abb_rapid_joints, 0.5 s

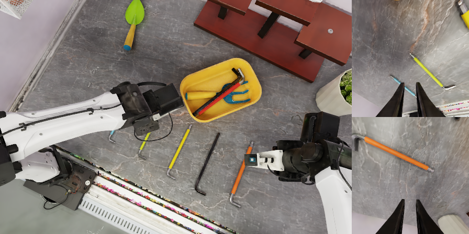R joints 7 96 69 -63 1 -107, 289 -266 87, -1 0 -100, 92 40 -1, 24. L joints -39 97 65 -56 -10 6, 253 139 68, 12 11 -99, -70 -69 -17, 25. Camera 161 -3 752, 19 8 -98, 42 -91 1
T_ROB_R: MoveAbsJ [7.3,95.8,68.8,-63.4,0.8,-106.7], vmax, fine, tool0;
T_ROB_R: g_MoveTo 23.5;
T_ROB_L: MoveAbsJ [-39.1,96.7,64.9,-55.6,-10.3,6.2], vmax, fine, tool0;
T_ROB_L: g_MoveTo 25.5;

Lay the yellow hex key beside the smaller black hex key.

T_ROB_R: g_MoveTo 24.6;
T_ROB_L: MoveAbsJ [-13.0,94.7,67.2,-61.9,-2.2,86.7], vmax, fine, tool0;
T_ROB_L: g_MoveTo 26.0;
